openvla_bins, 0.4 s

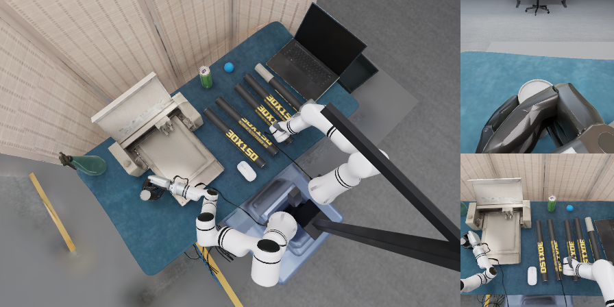R 384 -230 1303, -25 -23 94, 74 -67 3, 48, tips -27 92 121, -37 132 138, -36 83 85, -46 84 66, -63 80 59. L -385 190 1142, -63 69 37, -69 -71 15, 47, tips 7 91 121, 21 130 144, 23 80 81, 36 84 68, 53 80 60. Camera 1258, 0 -20 -98

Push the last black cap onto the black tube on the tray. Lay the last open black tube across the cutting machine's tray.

128 126 118 134 125 129 63 128 128 128 128 128 128 128 128 128 128 128 128 128 128 128 128 126 120 128 128 128 64 128 128 128 128 128 128 128 128 128 128 128 128 128 128 128
